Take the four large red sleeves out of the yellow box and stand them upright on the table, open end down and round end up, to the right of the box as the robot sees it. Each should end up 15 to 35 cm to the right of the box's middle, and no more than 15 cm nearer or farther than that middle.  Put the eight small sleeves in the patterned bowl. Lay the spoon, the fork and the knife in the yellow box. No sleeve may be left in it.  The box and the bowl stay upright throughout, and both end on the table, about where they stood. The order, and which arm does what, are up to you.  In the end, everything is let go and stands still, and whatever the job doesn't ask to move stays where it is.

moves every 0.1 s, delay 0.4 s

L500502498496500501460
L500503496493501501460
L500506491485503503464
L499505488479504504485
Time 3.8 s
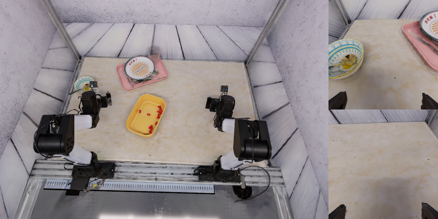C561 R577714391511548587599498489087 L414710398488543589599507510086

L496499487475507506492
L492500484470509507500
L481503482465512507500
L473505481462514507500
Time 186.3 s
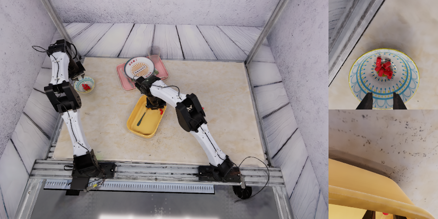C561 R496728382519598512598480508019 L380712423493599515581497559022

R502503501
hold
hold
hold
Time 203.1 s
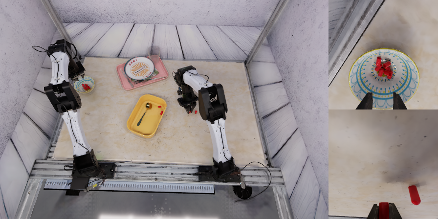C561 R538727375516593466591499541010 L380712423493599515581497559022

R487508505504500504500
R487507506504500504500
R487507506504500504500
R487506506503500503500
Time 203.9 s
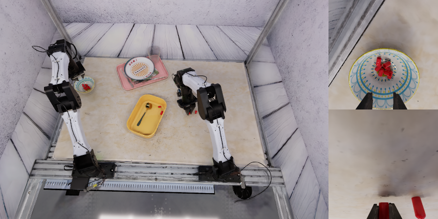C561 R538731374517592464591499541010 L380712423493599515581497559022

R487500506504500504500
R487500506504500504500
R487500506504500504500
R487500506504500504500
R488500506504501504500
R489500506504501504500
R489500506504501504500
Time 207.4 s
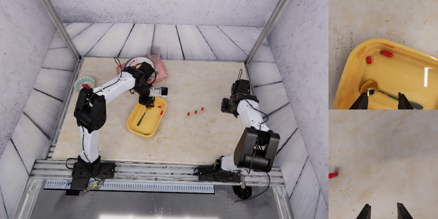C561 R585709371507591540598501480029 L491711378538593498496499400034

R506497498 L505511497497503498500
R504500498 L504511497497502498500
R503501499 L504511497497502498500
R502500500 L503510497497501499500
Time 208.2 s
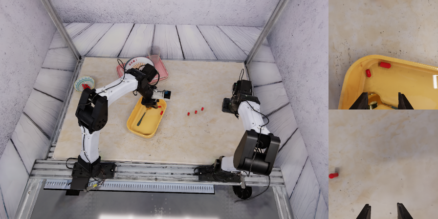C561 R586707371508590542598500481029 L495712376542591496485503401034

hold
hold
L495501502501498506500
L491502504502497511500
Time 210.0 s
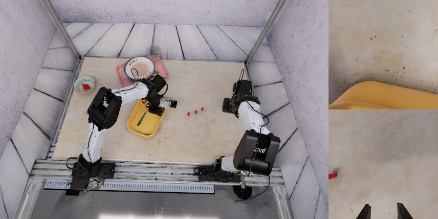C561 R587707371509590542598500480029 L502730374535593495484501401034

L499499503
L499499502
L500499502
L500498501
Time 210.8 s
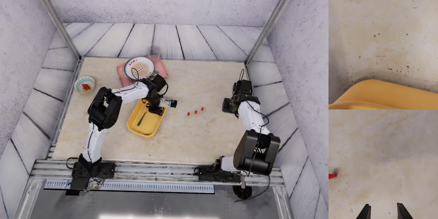C561 R587707371509590542598500480029 L501730375534594497485502401034

hold
L501503501501500499500
L502507502
L500511501
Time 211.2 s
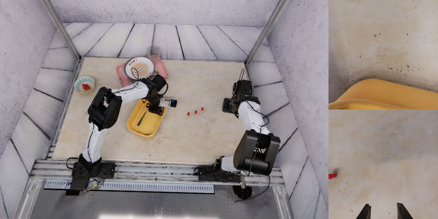C561 R587707371509590542598499480029 L501730375534594496486501401034

L498515500
L498514499
L498512498
L499508498
L499507498
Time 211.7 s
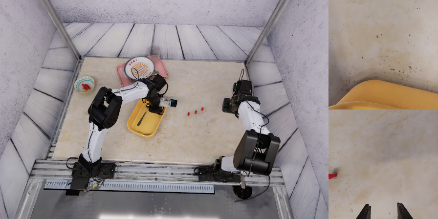C561 R587707371509590542598499480029 L502730376534594497486502401034

L499506497
L499506497
L499505497
L500503498
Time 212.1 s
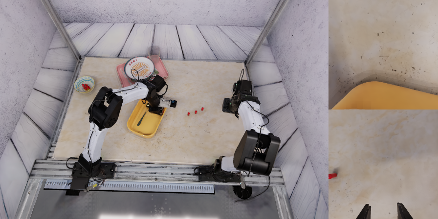C561 R587707371509590542598499480029 L501732376534594498486503401034

hold
hold
hold
hold
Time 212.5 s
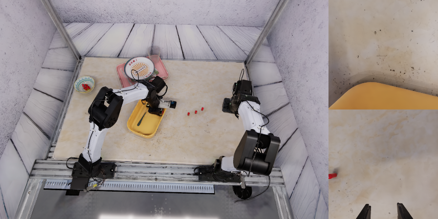C561 R587707371509590542598499480029 L501733376534594497486502401034

hold
L500500499499500500495
L500500499499500500495
L500500499499500500492
L500500499499500500492
L500500499499500500492
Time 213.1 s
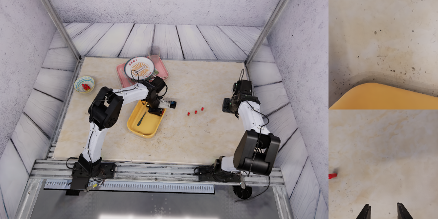C561 R587707371509590542598500480029 L501734376534594498486503401033

L500500499499500500492
L500500499500500500492
L500500499500500500495
L500500499500500500506
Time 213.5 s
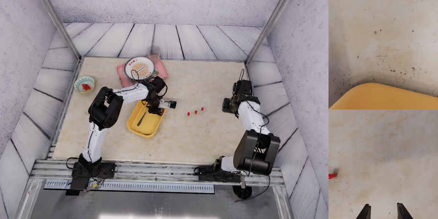C561 R587707371509590542598500480029 L501734376534594498486502401023

hold
hold
hold
hold
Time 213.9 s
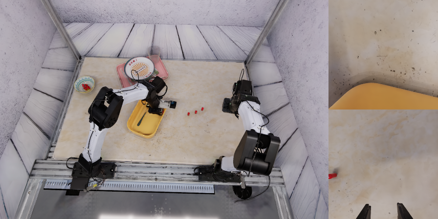C561 R587707371509590542598500480029 L501734376534594497486502401023

L498492498499500501500
L495483496498501501500
L494467495498504500500
L495452494500508499500
L504435503510519490500
L511423508519528482500
L525426502527535476500
L537434495532538473500
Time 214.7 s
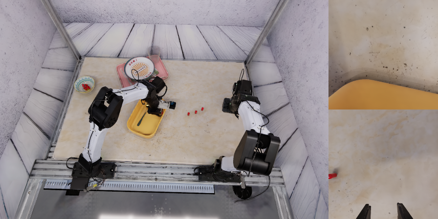C561 R587707371509590542598500480030 L500733374532594494486499401023

L550453479534539473500
L559467467535539474500
L564474460536537475500
L564471461538535474500
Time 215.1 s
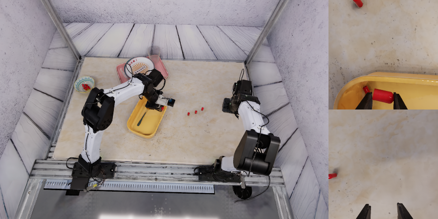C561 R587707371509590542598500480030 L502717374544590496463514408023

L560466468539531473500
L558461473539528473500
L553466478541527472500
L548473481542526471500
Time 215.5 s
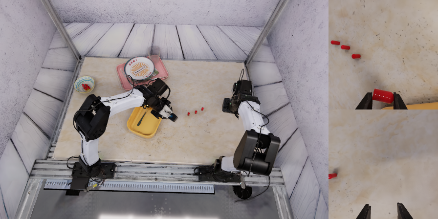C561 R587707371509590542598500480030 L514715358559581496438542434023

L534488488538522475500
L525497496534518478500
L517504503526512483500
L510511506518508488500
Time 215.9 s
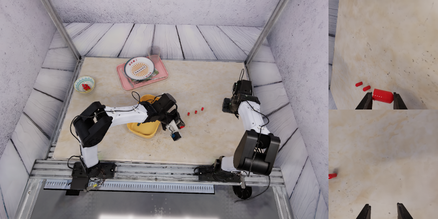C561 R587707371509590542598499480030 L527715344573568496434569471023

L508511505512504491500
L508508506508502493500
L508506506506501494500
L507505505505500495500
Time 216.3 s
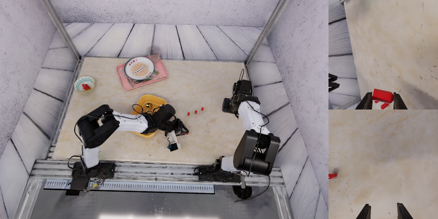C561 R587707371509590542598499480030 L531722338581558496442581501023

L505503504504500495500
L505502504504500495500
L505501504504500496500
L505501504503500496500
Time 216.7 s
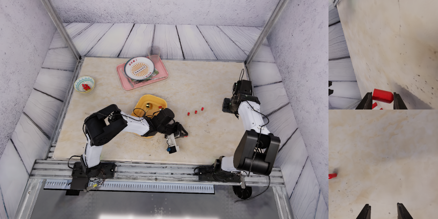C561 R587707371509590542598499480030 L531728338582557496443582505023

L505498504503500496500
L505496504503500496500
L504495504503500497500
L503495503503500497500
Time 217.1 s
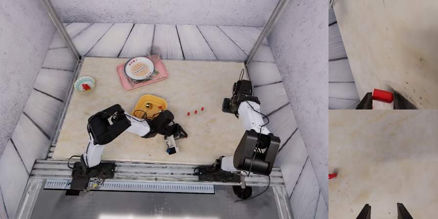C561 R587707371509590542598500480030 L531733338582557496443582506023

L503496503503500498500
L503496503503500498500
L503496503502500498500
L503496503
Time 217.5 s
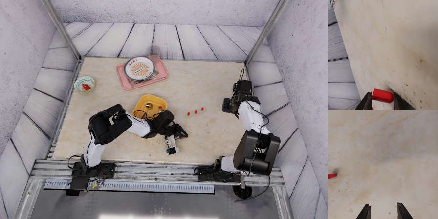C561 R587707371509590542598499480030 L531733338583556496444583506023

L502497503
L501497502
L501498502
L501499502
hold
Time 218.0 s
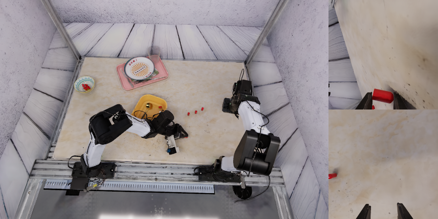C561 R587707371509590542598500480030 L532732339583555497445583508023

L500499502
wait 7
L501499500501500500514
L501499500500500500509
hold
hold
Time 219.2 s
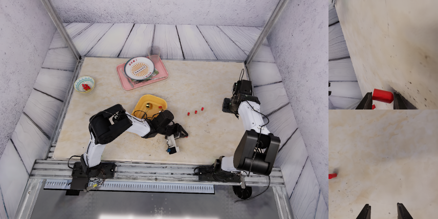C561 R587707371509590542598499480030 L532732339584555497446584508023

hold
hold
hold
hold
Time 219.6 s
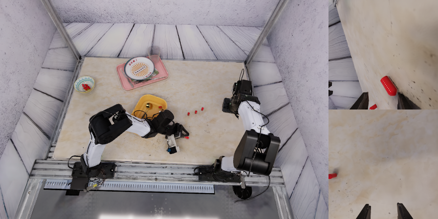C561 R587707371509590542598499480030 L532732339584554497446584508032

hold
L495497499
L489494498
L483490497498499502500
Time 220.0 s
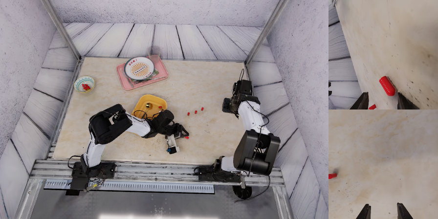C561 R587707371509590542598499480030 L532732339584555497446584508032

L478486496496498504500
L480477496490493506500
L483470496485488507500
L483465499477479508500
L485462504472473509500
L482464515470468507500
L477469524469465507500
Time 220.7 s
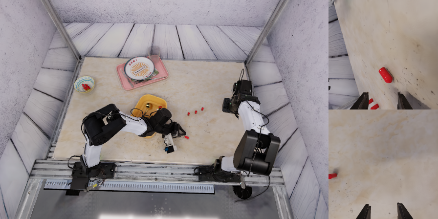C561 R587707371509590542598499480030 L527728339581558498442581502032

L466482534468463506500
L462489541468462506500
L459493543469461505500
L461492544471460503500
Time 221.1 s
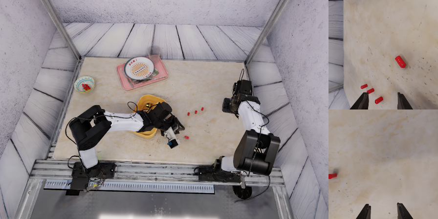C561 R587707371509590542598499480030 L525716342577564503440574470032

L462494543473460502500
L462496543473460502500
L465499541476462501500
L467502540478464500500
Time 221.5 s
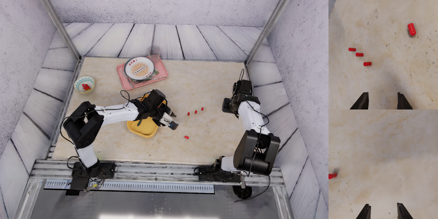C561 R587707371509590542598499480030 L515713358569571512455556430032

L473504533481469500500
L478504530485473499500
L487505519490480499500
L493508510493486499500
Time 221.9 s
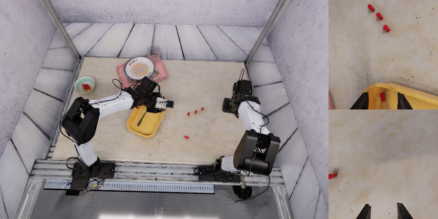C561 R587707371509590542598499480030 L504710374561576522487537408032

L498507503496492499500
L500505502497495499500
L500503501499497499500
L501502501
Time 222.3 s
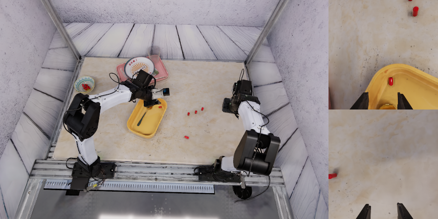C561 R587707371509590542598499480030 L499711384555579527510526404032

hold
L501502501
hold
L500502500
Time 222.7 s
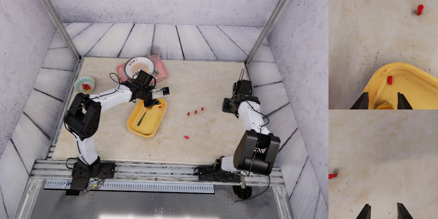C561 R587707371509590542598499480030 L498712384553580527516522404032

L500503499
L500503498
L500502499
hold
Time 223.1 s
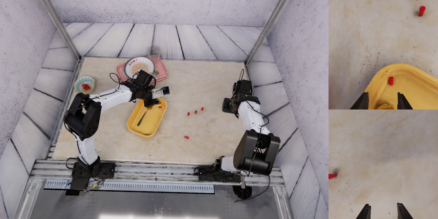C561 R587707371509590542598499480030 L498712385554580528517522404032

hold
hold
hold
L502505501500502500495
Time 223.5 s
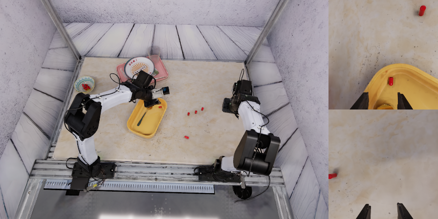C561 R587707371509590542598499480030 L498712385554580528517522404032

L504511503501503499495
L507519505502504499492
L509523506503505498492
L508525505503505498492
L506525503503504498494
L504522499501503498500
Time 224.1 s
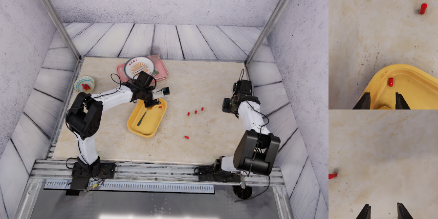C561 R587707371509590542598499480030 L498715385553580528517522404026

L502519497500503499500
L503509498500503499500
L503502499501503498500
L504498500501503498500
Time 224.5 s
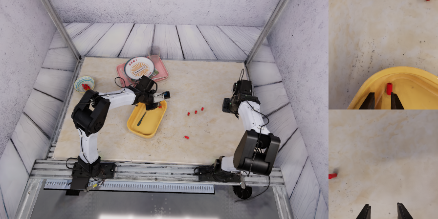C561 R587707371509590542598499480030 L499725386553580527516522404017

L503498499501503498500
L503498499501503499500
L503498498500503499500
L502498498
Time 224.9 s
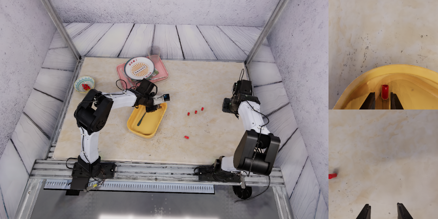C561 R587707371509590542598499480030 L499729386553581526515521404016

L502499499
hold
hold
hold
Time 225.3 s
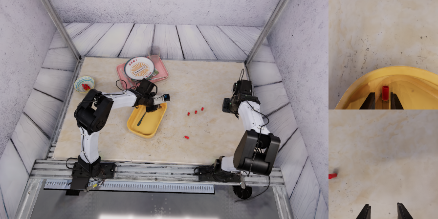C561 R587707371509590542598499480030 L499729386554580526514522403016

hold
L500502502
L500504502
L500508500499500499500
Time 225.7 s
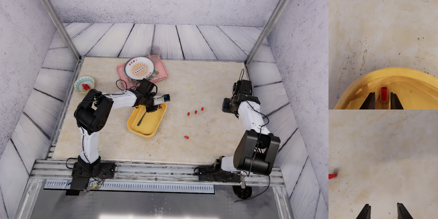C561 R587707371509590542598499480030 L500729385555580525513522403016

L500509498498500499500
L500508495492500498500
L499508493487500498500
L500506498487499498500
L500506501488499499500
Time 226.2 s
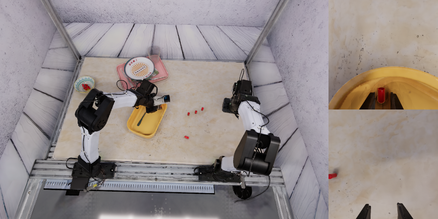C561 R587707371509590542598499480030 L500731385554581524513520403016

L499504500491498499500
L498500500494498499500
L498500499496498500500
L498500499497498500500
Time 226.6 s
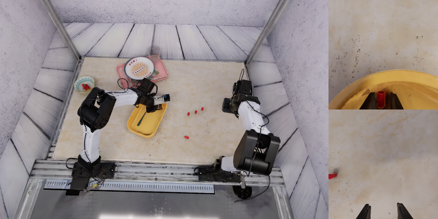C561 R587707371509590542598499480030 L500732385556581517512513401016

L498500500498498500500
L498500500498498500500
hold
hold
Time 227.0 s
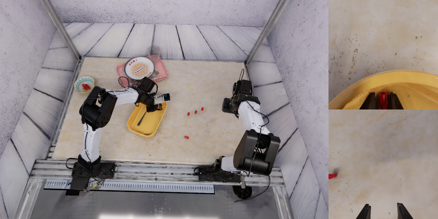C561 R587707371509590542598499480030 L500733385556582513512508401016

hold
hold
hold
L500499501500500500491
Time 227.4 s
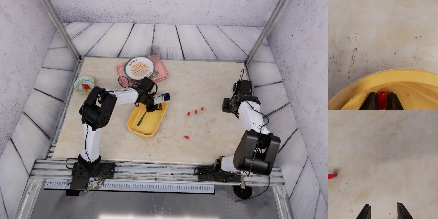C561 R587707371509590542598499480030 L500733385556582513513507401016

L500500501501500500491
hold
hold
hold
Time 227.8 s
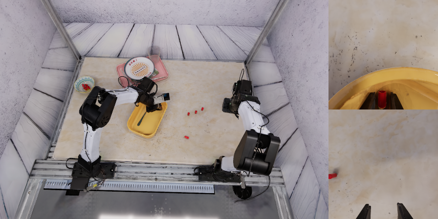C561 R587707371509590542598499480030 L500733385556582512513506401016

hold
hold
hold
hold
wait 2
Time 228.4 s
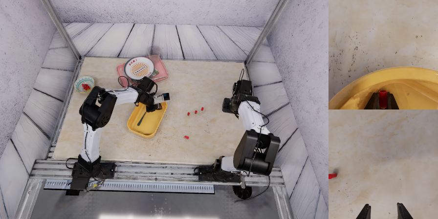C561 R587707371509590542598499480030 L500733385556582512513506401008

hold
hold
hold
hold
